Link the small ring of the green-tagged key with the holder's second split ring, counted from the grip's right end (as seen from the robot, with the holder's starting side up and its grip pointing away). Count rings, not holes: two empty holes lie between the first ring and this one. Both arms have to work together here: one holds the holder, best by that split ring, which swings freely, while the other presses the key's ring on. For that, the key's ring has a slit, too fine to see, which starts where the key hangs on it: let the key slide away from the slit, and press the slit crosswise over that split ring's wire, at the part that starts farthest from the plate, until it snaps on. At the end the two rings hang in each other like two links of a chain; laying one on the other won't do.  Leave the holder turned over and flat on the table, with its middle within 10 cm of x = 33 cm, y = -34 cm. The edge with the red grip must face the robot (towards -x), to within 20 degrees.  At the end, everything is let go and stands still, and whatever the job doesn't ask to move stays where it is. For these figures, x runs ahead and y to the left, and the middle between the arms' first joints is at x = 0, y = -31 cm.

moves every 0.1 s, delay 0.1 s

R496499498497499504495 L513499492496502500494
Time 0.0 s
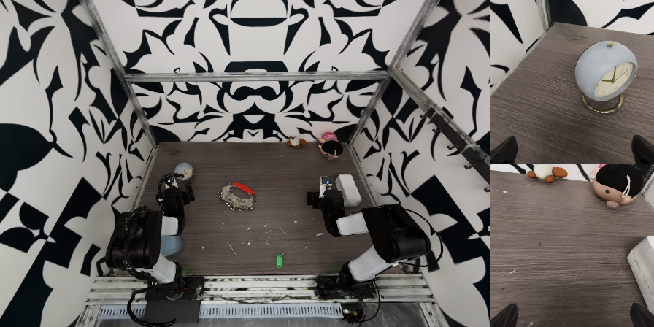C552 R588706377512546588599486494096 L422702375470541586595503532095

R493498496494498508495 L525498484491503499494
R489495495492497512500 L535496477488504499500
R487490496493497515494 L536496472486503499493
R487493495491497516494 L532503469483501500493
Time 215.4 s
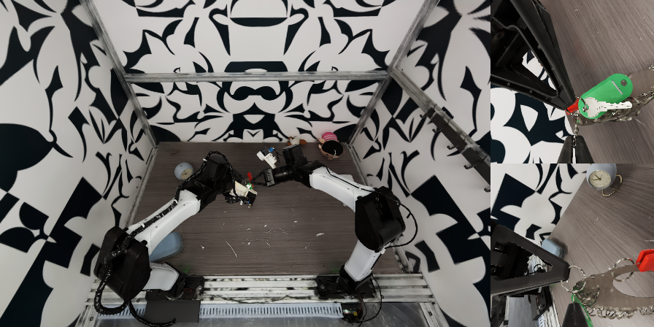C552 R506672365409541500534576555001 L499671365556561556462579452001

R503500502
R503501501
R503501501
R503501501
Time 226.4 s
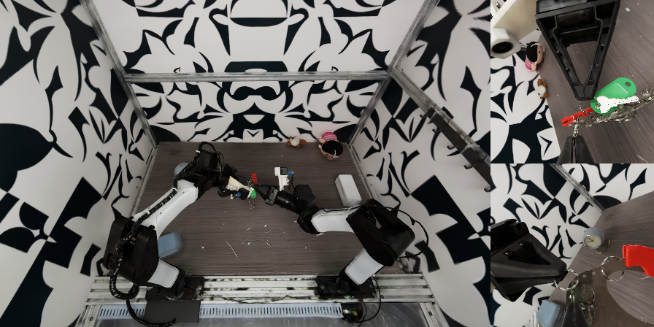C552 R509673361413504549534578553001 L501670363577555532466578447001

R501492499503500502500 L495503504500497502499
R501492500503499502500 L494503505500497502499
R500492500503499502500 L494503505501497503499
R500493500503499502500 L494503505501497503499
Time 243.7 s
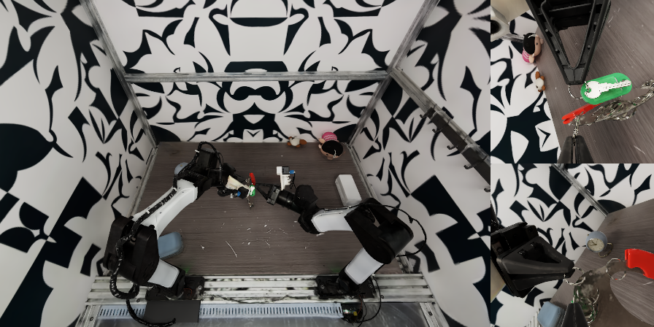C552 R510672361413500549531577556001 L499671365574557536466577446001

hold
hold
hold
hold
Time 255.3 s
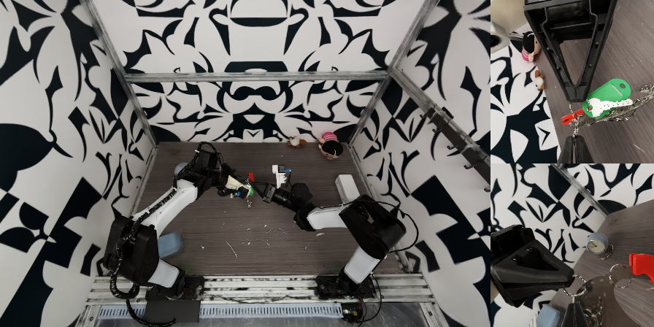C552 R507672363413500549532577556001 L499671365573558536466577446001

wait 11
R499499499
R499498499
R498498500
R498498500
R498498500
R498499500
R498499500
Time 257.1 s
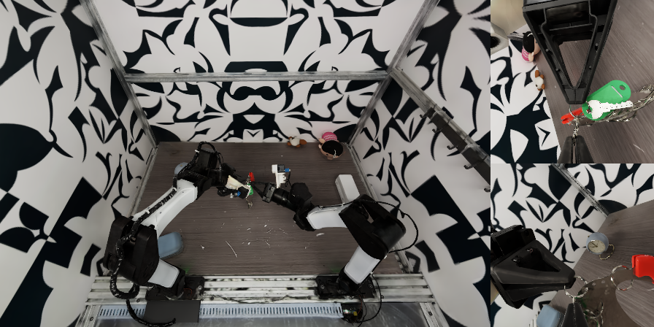C552 R506672364413500549531577556001 L499671365573558537466577446001

hold
hold
hold
hold
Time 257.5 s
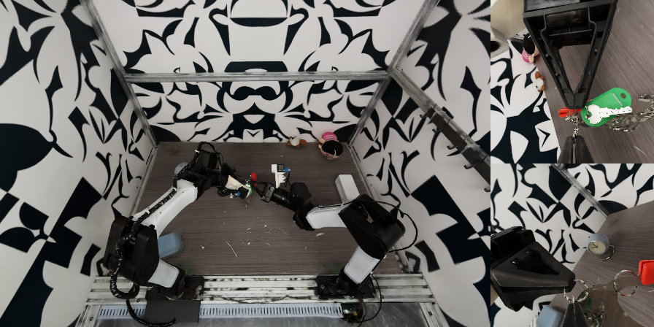C552 R506671364413500549531577556001 L499671365574557536466577446001

hold
hold
hold
hold
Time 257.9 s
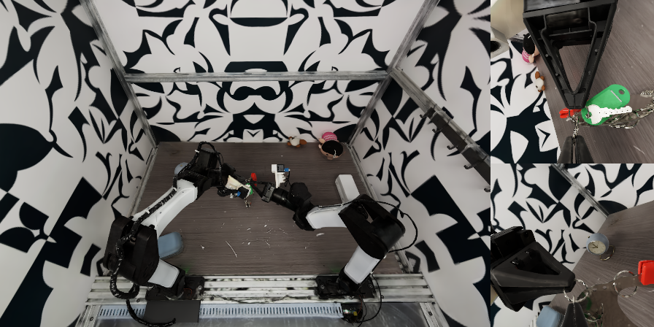C552 R506671364413500549531577556001 L499671365574557536466577446001

hold
hold
hold
hold
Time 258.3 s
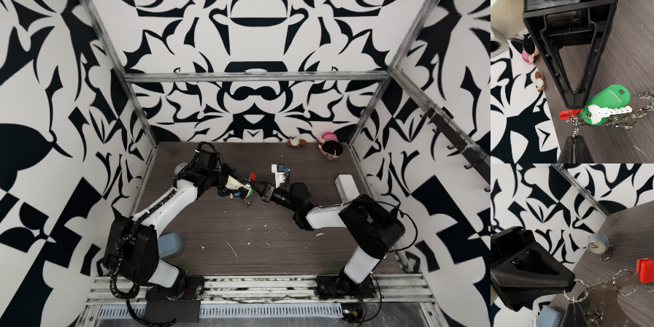C552 R506672364413500549532577556001 L499671365574557536466577446001

R500499500
R499499500
R499498500
R498498501
R498498501
R499497501
R499497500
R499497500
R499497500
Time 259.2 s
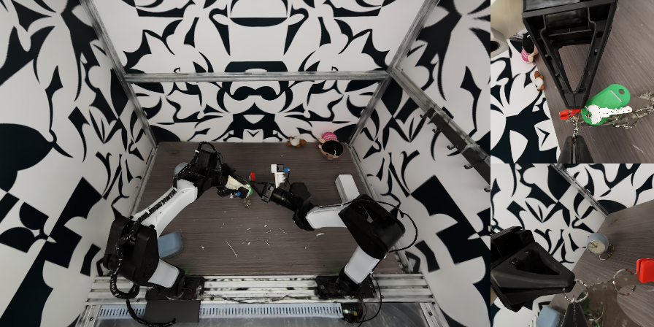C552 R506672364413501549532577556001 L499671365573558536466577446001

R499497500
R499497500
R500497500
R500497500
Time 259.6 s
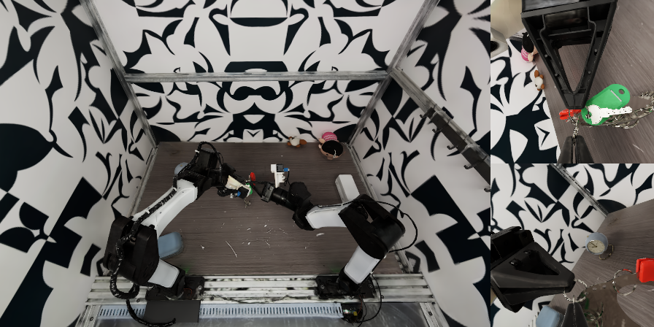C552 R505672364413501549532577555001 L499672365573558536466577446001

R500497499
R500497499
R500497499
R500497499
R500497500
R500497500
R500497499
R500497500
R500497500
R500497500
R500497500
R500498500
R500498500
R500498500
R500498500
R500498500
R500498500
R500498500
R500498499
R500498500
R501498499
R502498498
R504499497
R505500496
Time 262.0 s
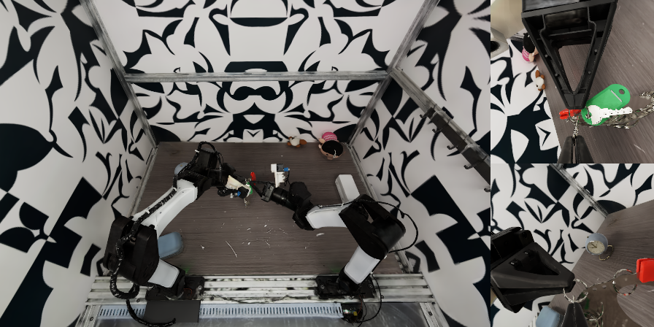C552 R506671364413501549532577556001 L499671365573557537466577446001

R506501495
R506501494 L499502499
R507502494 L498502499
R508503494 L497502500
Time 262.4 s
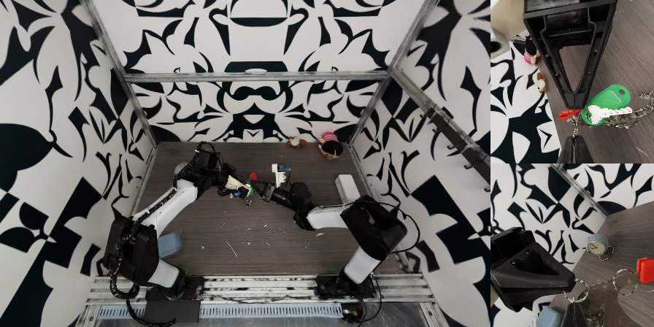C552 R506671364413500550532577556001 L500671365575556535467578447001

R507503495 L497503501
R505504495 L496503502
R504504495 L495503502
R504504495 L496503502
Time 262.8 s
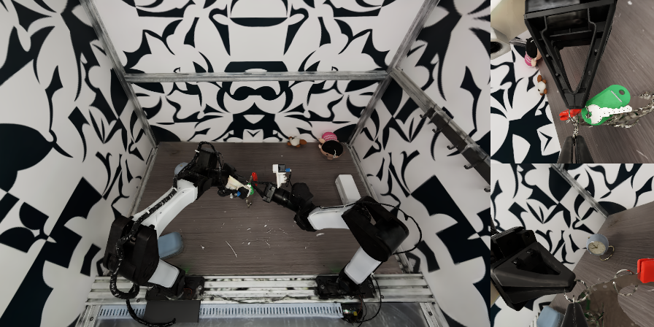C552 R507671363413500550532576556001 L500670364576556534467578447001

R504504496 L496503502
R504504496 L496503503
R503503496 L496502503
R502502497 L495501504
R502501499 L495500505
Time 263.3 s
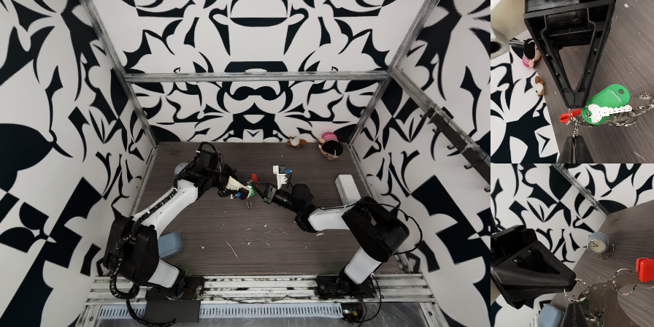C552 R507671362413500549532576556001 L501671364575557533466577446001

L495500506501497501499
L495500506
L497500505
L497500504
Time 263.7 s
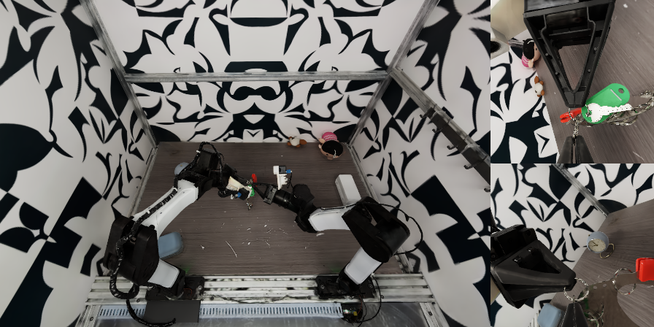C552 R507671362413500549532577556001 L501671363575557533466577446001

L497499504
L497499504
L498499504
L498499503
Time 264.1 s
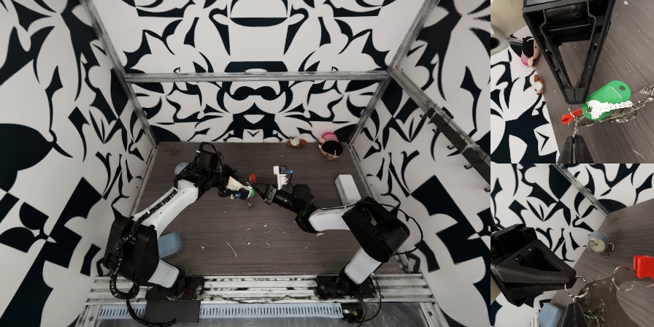C552 R508672362413500549532577556001 L500672364574558535465577446001

L502498499
R499503502 L504497497500503498499
R499503502 L504497497500503498499
R499503502 L504497497500503498499
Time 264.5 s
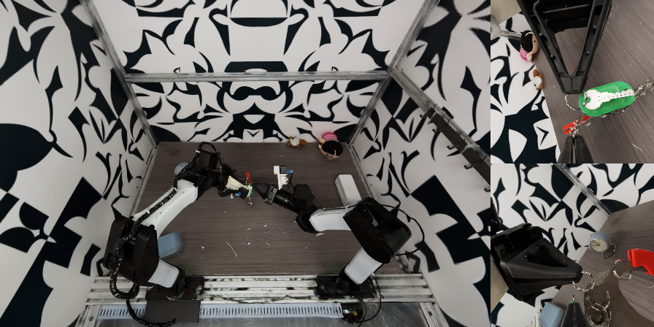C552 R508671361412500548531576557001 L499672365572559537466576446001

R499503501 L504497497500503498499
R499503501 L504497498500502498499
R499503502 L503498498
R499503502 L502498499
